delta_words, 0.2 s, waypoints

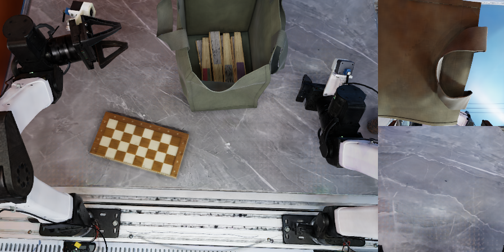R 356 750 371, 14 43 89, 99 -2 -15, 94. L -160 580 396, 96 0 27, -1 -100 3, 67. Camera 817, -1 95 31, 100 1 0

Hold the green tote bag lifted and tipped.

R right 0 L right 12 away 3 cw 2 close 1
